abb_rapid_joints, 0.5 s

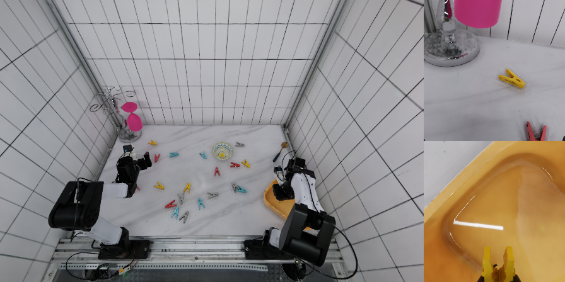R joints -23 75 48 -57 -3 -29, 205 -383 78, 10 1 -99, 11 -99 0, 16. L joints -1 91 27 45 -10 -8, 412 321 118, 94 14 -31, 17 -98 8, 92. Camera -134 -63 887, 64 0 -77, 0 -100 0
T_ROB_R: MoveAbsJ [-22.8,75.1,48.0,-57.5,-3.0,-29.0], vmax, fine, tool0;
T_ROB_R: g_MoveTo 16.3;
T_ROB_L: MoveAbsJ [-1.4,90.7,26.7,45.4,-9.7,-7.6], vmax, fine, tool0;
T_ROB_L: g_MoveTo 91.6;

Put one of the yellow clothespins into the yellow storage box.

T_ROB_R: MoveAbsJ [-23.4,78.7,38.8,-42.5,-6.5,-38.5], vmax, fine, tool0;
T_ROB_R: g_MoveTo 31.9;
